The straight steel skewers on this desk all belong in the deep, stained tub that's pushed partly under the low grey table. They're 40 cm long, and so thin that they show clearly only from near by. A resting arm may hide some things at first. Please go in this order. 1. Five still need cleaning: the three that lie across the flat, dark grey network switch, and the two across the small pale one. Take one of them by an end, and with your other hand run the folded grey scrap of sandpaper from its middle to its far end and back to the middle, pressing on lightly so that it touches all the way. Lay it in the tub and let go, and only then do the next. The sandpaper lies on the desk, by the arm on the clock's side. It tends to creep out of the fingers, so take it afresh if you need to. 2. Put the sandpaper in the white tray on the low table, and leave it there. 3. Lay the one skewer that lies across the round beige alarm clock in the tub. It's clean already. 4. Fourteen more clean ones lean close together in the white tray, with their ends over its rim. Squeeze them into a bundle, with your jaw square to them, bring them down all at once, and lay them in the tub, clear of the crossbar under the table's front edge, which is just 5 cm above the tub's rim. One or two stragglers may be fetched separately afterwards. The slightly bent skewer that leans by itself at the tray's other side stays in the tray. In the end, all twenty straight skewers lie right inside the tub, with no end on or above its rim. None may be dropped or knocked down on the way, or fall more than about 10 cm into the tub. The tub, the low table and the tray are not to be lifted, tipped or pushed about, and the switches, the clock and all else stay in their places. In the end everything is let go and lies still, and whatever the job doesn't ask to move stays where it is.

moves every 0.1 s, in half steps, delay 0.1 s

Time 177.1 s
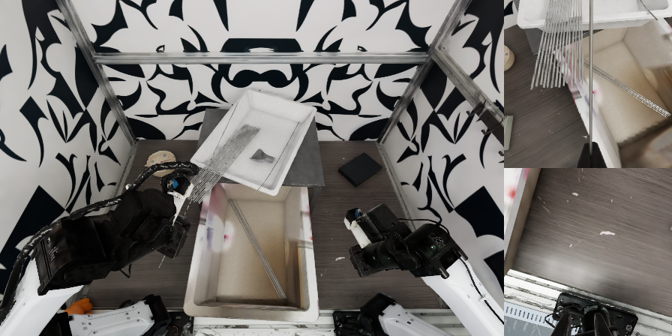C553 R570672309492596525595499532020 L466632313532574559586503450002

L542518448482516499499
L543528451481514501499
L548536449479516504499
L549554452477516508499
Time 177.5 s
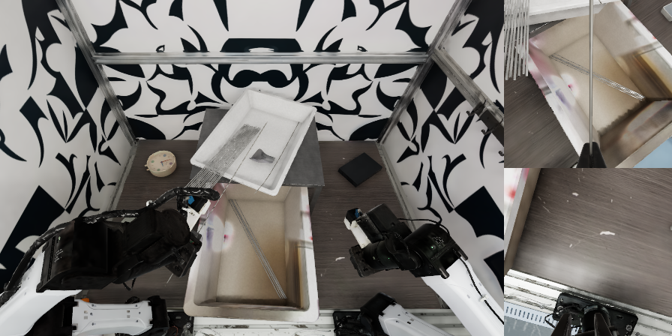C553 R570672309492596525595499532020 L474635304540578549578498438002

L548568456474512513499
L552574458472512512499
L545552466478508506499
L540554468478508506499
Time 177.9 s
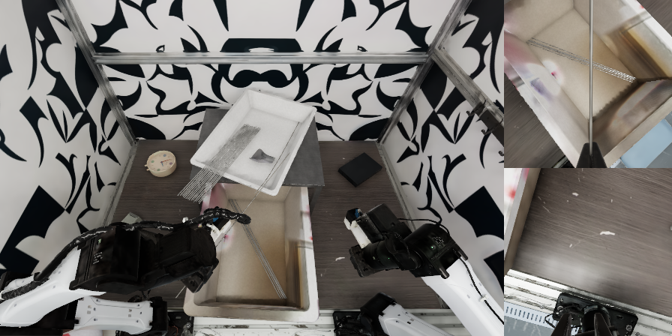C553 R570672309492596525595499532020 L481646299535586538574499433002

L536562466475506507499
L534576462473506510499
L529562466476506509499
L527562465475504511499
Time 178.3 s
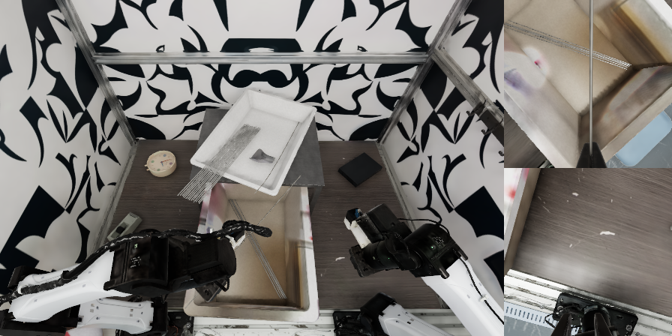C553 R570672309492596525595499532020 L484654296532590530572498431002

L524566463474502513499
L521580459471502518499
L515580467467498525499
L511572477464492526499
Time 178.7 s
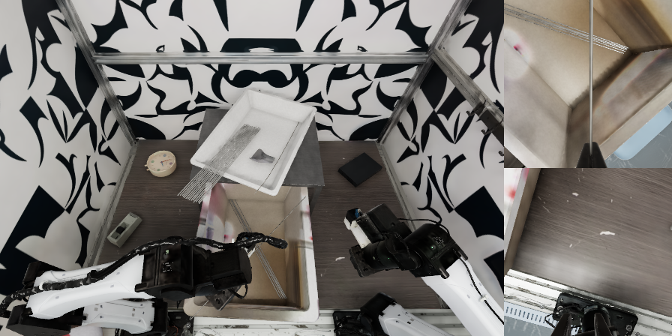C553 R570672309492596525595499532020 L488667291523595519571497429002

L508564507463482527499
L503562534463472527499
L499544530472478521499
L500540532478486515499
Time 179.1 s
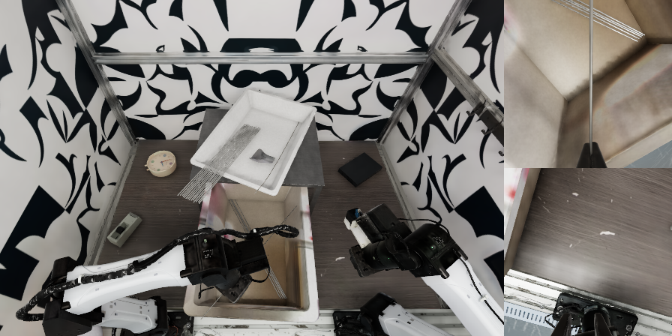C553 R570672309492596525595499532020 L490677297508599507581498441002

L500538535482490511499
L500550551484486512499
L498542536487490511499
L498548531489496507499
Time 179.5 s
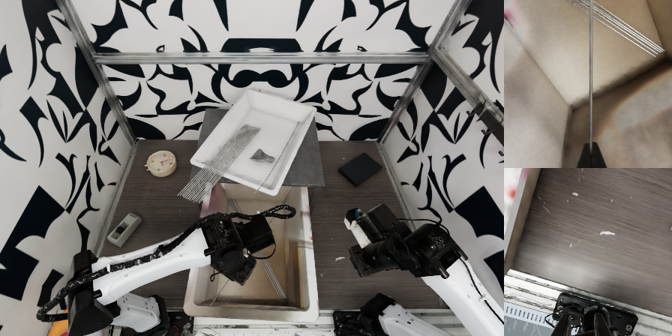C553 R570672309492596525595499532020 L491683305504600504585498448002

L499554534493496505499
L499566541494496506499
L500576539497494505499
L503580534499496502499
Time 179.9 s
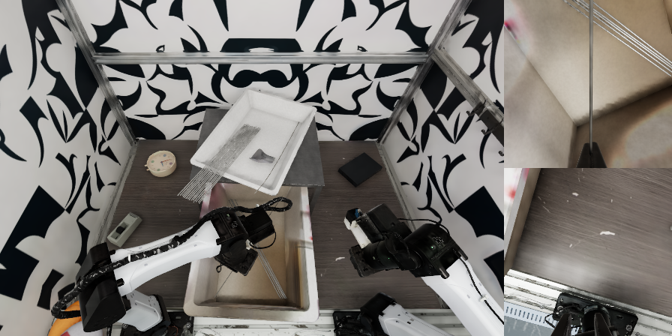C553 R570672309492596525595499532020 L492691311503600503587499450002

L504576525502496501499
L503572523503496499499
L503566515
L500558512503498499499
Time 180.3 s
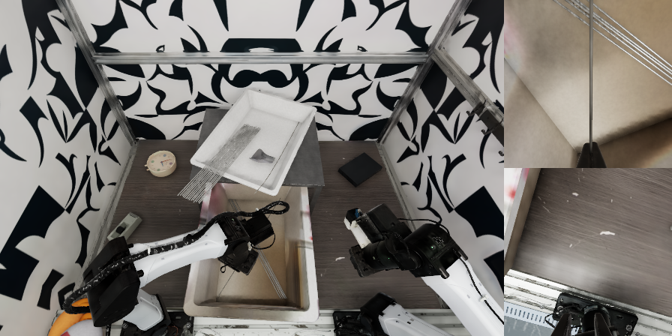C553 R570672309492596525595499532020 L493702314504600505587499451002

L499548509
L497532505
L496528502501498503499
L493528500
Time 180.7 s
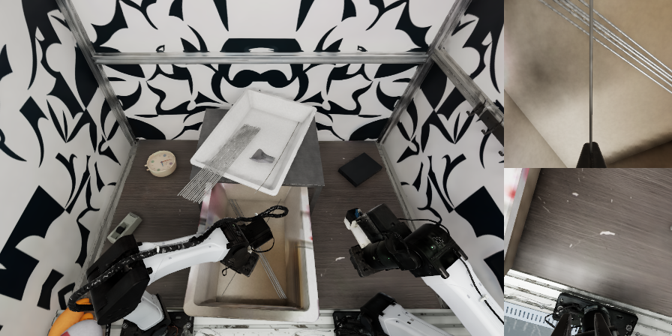C553 R570672309492596525595499532020 L494707316507599508587498451002

L489532498497496505499
L488530497496496507499
L489530498496496507499
L488530497496496507499
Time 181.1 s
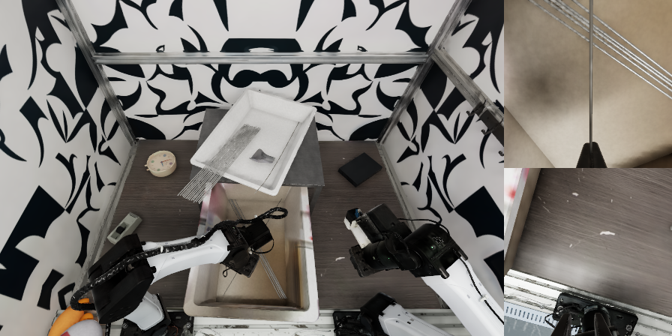C553 R570672309492596525595499532020 L494711316508599510587498451002

L487528495496496507499
L487522495496496507499
L487516495496496507499
L488512493494496506499
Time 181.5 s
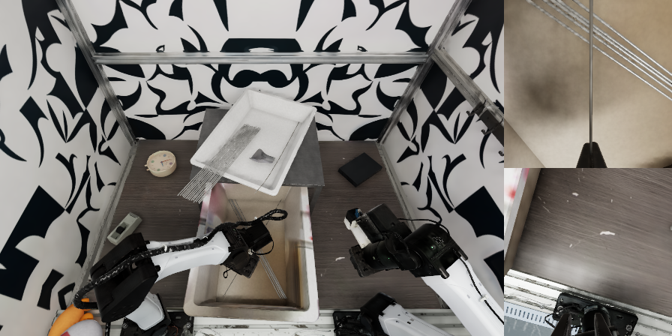C553 R570672309492596525595499532020 L495713317508599511587498451002

L484512491493496508499
L483512490493496508499
L483512490493496508499
L484512491493498508499
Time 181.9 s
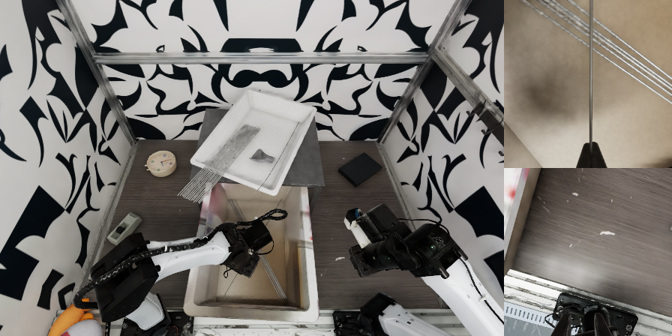C553 R570672309492596525595499532020 L495713317508599511587498452002

L486508492494498506499
L490504494495498504499
L494500494
L498500496
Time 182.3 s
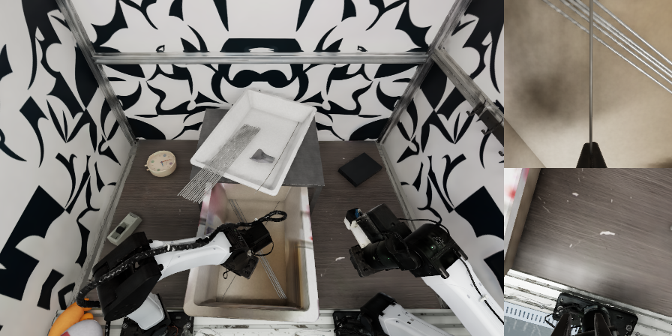C553 R570672309492596525595499532020 L493714316505599509588500452002

hold
hold
hold
L503500499500500500520
